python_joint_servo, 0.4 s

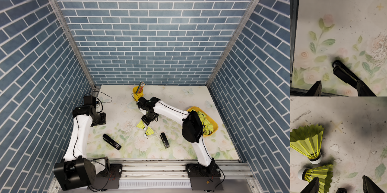R joints 49 127 112 -70 5 5, 309 24 90, 12 0 -99, 68 -73 8, 62. L joints 10 70 67 -69 0 0, 247 348 189, 30 5 -95, 17 -99 0, 52. Camera -122 62 883, 64 0 -77, 0 -100 0
right.servo_j([0.851, 2.216, 1.956, -1.225, 0.092, 0.090])
right.gripper.move(0.062)
left.servo_j([0.168, 1.224, 1.167, -1.206, 0.001, 0.007])
left.gripper.move(0.052)

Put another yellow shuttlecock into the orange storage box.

right.servo_j([0.936, 2.439, 2.314, -1.450, 0.008, -0.013])
right.gripper.move(0.061)
left.gripper.move(0.053)
